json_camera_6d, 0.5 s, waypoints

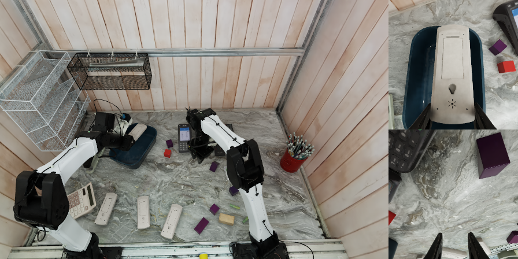R 15 133 936, -14 74 66, 69 55 -47, 32. L -295 51 938, 22 8 97, 93 27 -24, 48. Camera 891, -1 -64 -77
{"right": {"position": [0.015, 0.133, 0.936], "rotation": [0.714, -0.390, 0.582, 0.687, 0.552, -0.473], "gripper": 0.032}, "left": {"position": [-0.295, 0.051, 0.938], "rotation": [0.285, -0.959, 0.009, 0.932, 0.275, -0.237], "gripper": 0.048}}

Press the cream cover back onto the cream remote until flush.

{"right": {"position": [0.015, 0.133, 0.936], "rotation": [0.714, -0.391, 0.581, 0.687, 0.552, -0.473], "gripper": 0.032}, "left": {"position": [-0.325, 0.045, 0.969], "rotation": [0.300, -0.952, 0.070, 0.931, 0.276, -0.239], "gripper": 0.041}}
